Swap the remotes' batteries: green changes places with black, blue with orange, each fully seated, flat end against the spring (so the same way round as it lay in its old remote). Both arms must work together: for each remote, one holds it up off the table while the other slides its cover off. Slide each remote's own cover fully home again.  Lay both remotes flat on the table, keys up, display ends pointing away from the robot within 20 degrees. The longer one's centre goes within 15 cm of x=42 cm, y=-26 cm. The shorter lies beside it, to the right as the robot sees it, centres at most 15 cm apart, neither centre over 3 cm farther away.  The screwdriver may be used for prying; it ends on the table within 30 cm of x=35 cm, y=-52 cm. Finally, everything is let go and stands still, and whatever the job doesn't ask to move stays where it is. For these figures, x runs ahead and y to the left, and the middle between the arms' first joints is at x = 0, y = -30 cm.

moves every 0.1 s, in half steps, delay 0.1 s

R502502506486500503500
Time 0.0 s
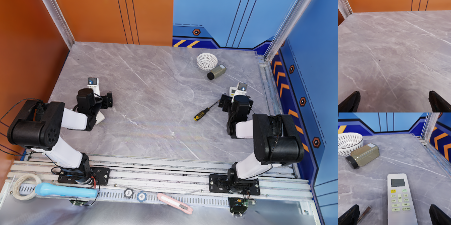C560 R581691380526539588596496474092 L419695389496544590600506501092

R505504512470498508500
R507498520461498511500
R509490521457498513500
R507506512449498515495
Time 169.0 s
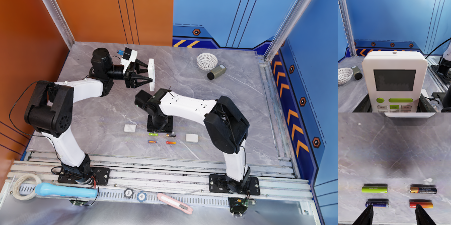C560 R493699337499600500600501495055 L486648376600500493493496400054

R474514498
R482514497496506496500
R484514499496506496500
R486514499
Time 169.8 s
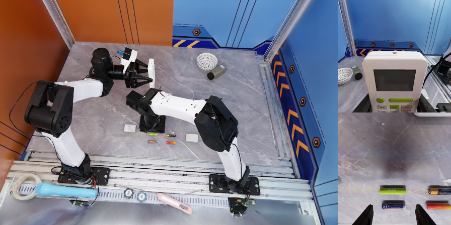C560 R485700337500600500600500494055 L486648376600500493493496400054

R502512496
R504512496
R502512496
R502512496
R502510496
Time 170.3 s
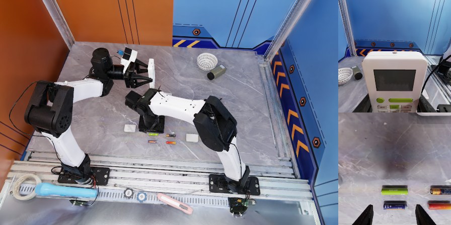C560 R485701337500600500600500493055 L486648376600500493493496400054

R502508498
R500504498
hold
hold
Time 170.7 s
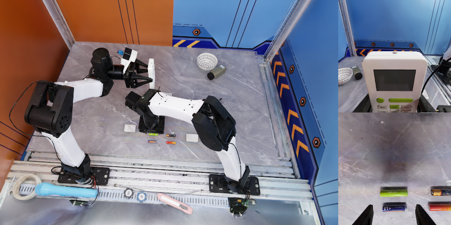C560 R485702337501600499600499492055 L486648376600500493493496400054

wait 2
R500508500500496500500
R500516502500494500500
R500522502500492500500
R498524502502490502500
R500524502502492502500
R502526502502494500500
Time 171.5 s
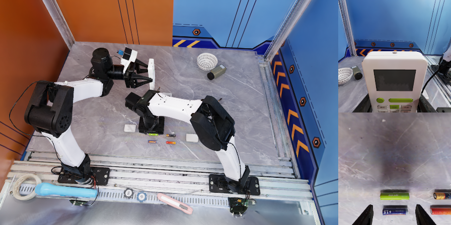C560 R485704337501600499600499494055 L486648376600500493493496400054

R500526502
R500524502
R502518500
R502512500
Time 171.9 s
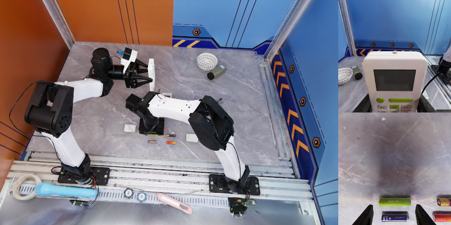C560 R485706337501600499600499495055 L486648376600500493493496400054

R502510500
R504510500
R504510500
R504506500
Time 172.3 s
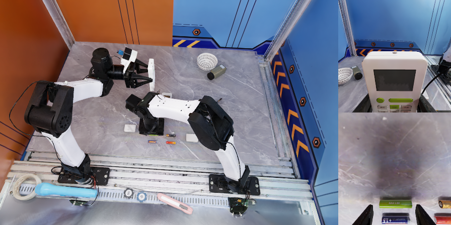C560 R485707337501600499600499495055 L486648376600500493493496400054

hold
hold
hold
hold
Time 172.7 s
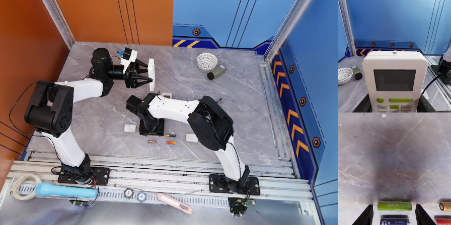C560 R485708337500600499600500497055 L486648376600500493493496400054

hold
R500498502500500500495
R500500502500500500495
R500500500500500500494
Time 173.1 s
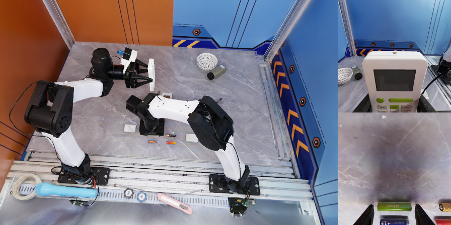C560 R485708337501600499600499497051 L486648376600500493493496400054

R500500500500500500494
R500500502500500500494
R500500500500500500494
R500500500500500500494
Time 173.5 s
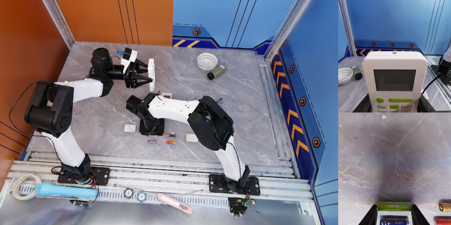C560 R485708337501600499600499497044 L486648376600500493493496400054

R500500500500500500494
R500500500500500500495
R507468508507494508495
R511436513513488513507
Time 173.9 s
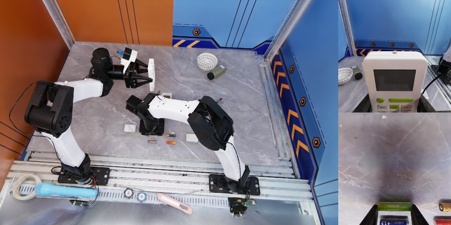C560 R485708337501600499600499497043 L486648376600500493493496400054

R519430521521480521500
R516428533530474530500
R519444541534472534500
R513458547538470535500
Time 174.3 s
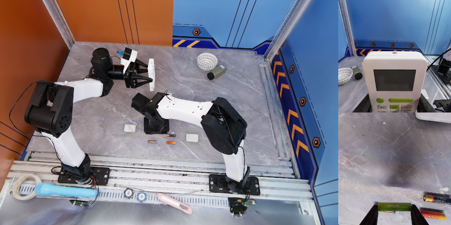C560 R490700338492599508599508509043 L486648376600500493493496400054

R505462550539468537500
R498458552541466541500
R492450555543466543500
R488446553543464545500
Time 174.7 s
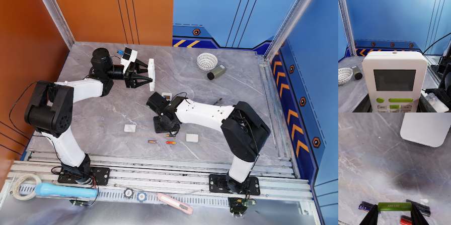C560 R496700341480596518596516522043 L486648376600500493493496400054

R482442553543464547500
R479440552543462547500
R477436552545462547500
R473430552545460549500
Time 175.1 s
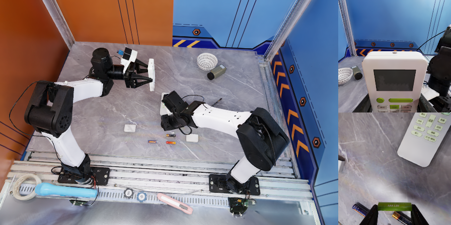C560 R501698347461587529588526541043 L486648376600500493493496400054

R471426552547460549500
R471422550547460549500
R469416548549458549500
R467412546549458549500
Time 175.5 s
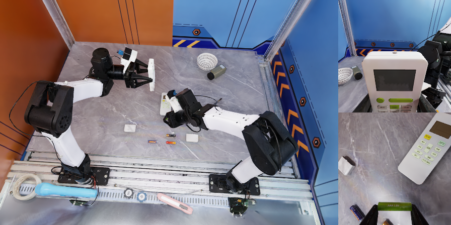C560 R502695352445577533577532555043 L486648376600500493493496400054

R467406546551456549500
R467406542551456549500
R469410540551456549500
R470420536549456545500
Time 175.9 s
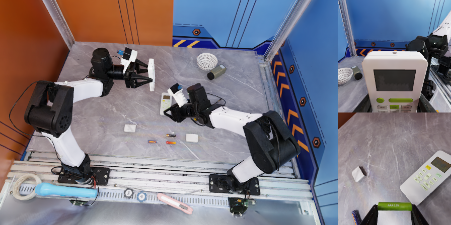C560 R501687360426557535560533573043 L486648376600500493493496400054

R472422534547456545500
R474416532549456545500
R474408530549454545500
R474398532551454545500
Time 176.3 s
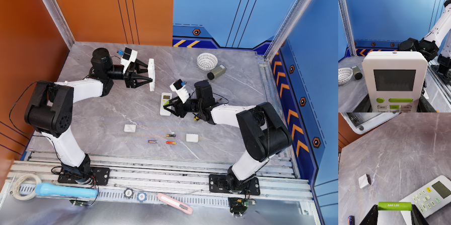C560 R500685365413540529543531585043 L486648376600500493493496400054

R472388532553452545500
R472386530553452545500
R473388522551450543500
R477390518547448541500
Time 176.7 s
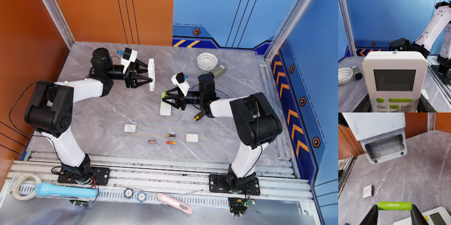C560 R497677371404522520525523594043 L486648376600500493493496400054

R478406507538458531500
R482424499530468522500
R483442491523476516500
R483454493517482513500
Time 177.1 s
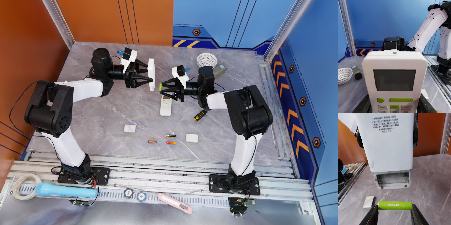C560 R493667374400506505506511599043 L486648376600500493493496400054

R484462497515484511500
R482464497515486509500
R484464497513488507500
R490468497511490507500
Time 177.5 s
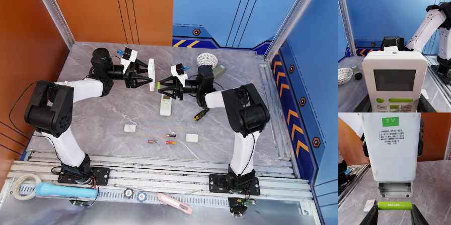C560 R491666374400503501501508600043 L486648376600500493493496400054

R494474496510492505500
R496476498508492505500
R496476498508494505500
R496478498508494505500
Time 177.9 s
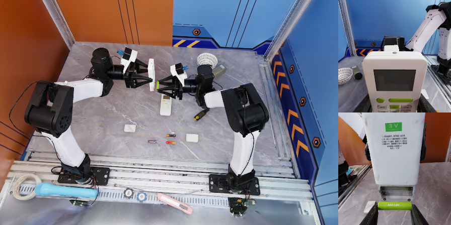C560 R491665374400502500500507600043 L486648376600500493493496400054

R498480498508496503500
R498488498506496502500
R498494500
hold
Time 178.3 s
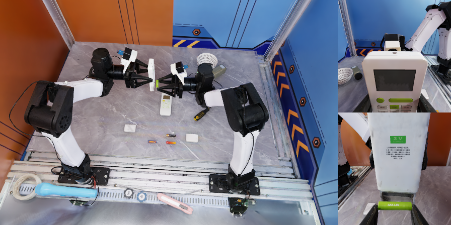C560 R491662374400500498498504600043 L486648376600500493493496400054

hold
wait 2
R498502500
R494502500
R490502501
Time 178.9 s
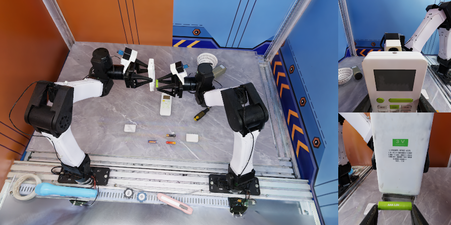C560 R490662374400500496496503600043 L486648376600500493493496400054

R490500503
R490502505
R490502507
R493504509
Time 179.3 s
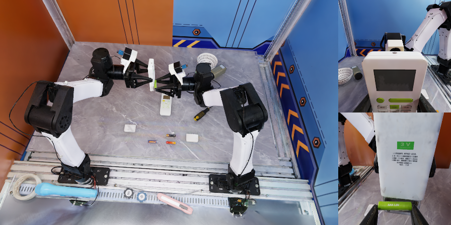C560 R489661373400500495495503600043 L486648376600500493493496400054

R495504508
R499502508
R500502506
R500502506
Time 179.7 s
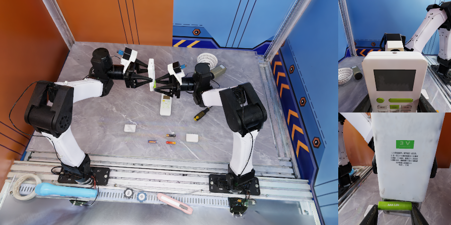C560 R488662373400500496496503600043 L486648376600500493493496400054

R500502506
R500502506
R500502504
hold
hold
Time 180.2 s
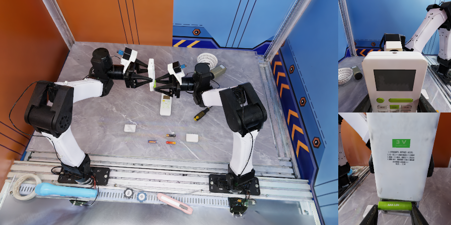C560 R488662374400501497497504600043 L486648376600500493493496400054

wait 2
R496500500
R490498501
R490498501
R492500501
